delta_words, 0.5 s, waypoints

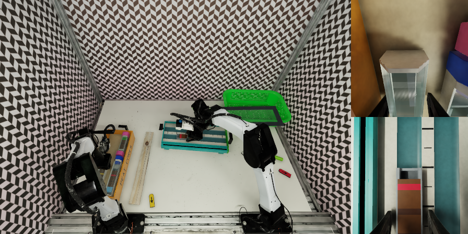R 74 802 525, -46 89 4, 8 0 100, 42. L -344 823 361, 0 100 4, 100 0 -8, 44. Camera 883, 0 77 63, 100 -1 0

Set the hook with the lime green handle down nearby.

R right 1 up 34 tipaway 0 close 1 L right 0 tipaway 0 open 1
